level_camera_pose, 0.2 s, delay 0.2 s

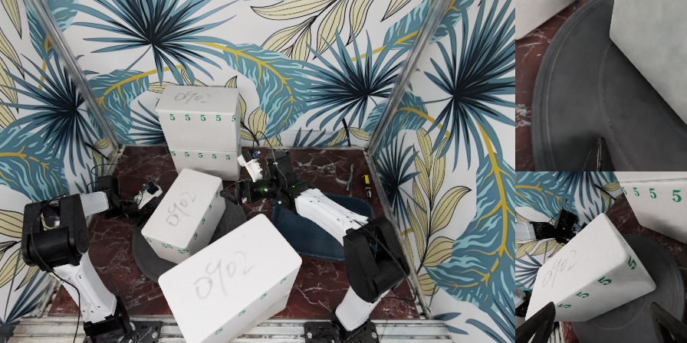R -67 665 466, -88 42 23, 46 59 66, 94. L -351 843 497, 59 71 38, 59 -7 -80, 0. Camera 877, 1 78 63, 100 -2 0
R483666367412542523546559566094 L412711374559571538559493420000

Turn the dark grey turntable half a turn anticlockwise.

L404714356548578541561504421000
